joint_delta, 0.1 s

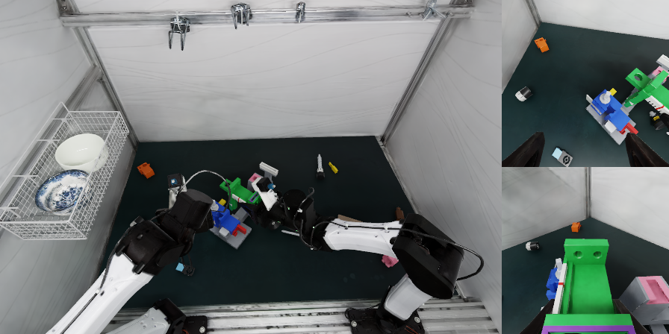R joints 49 95 49 33 -2 2, 318 72 184, 60 76 -24, 78 -63 -4, 51. L joints -40 53 65 -61 -35 -36, 235 237 274, 77 11 -62, 16 -99 3, 81. Camera -129 82 875, 64 -2 -77, -4 -100 -1

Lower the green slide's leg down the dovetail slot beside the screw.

R532522533490523494487 L502468447562457545501
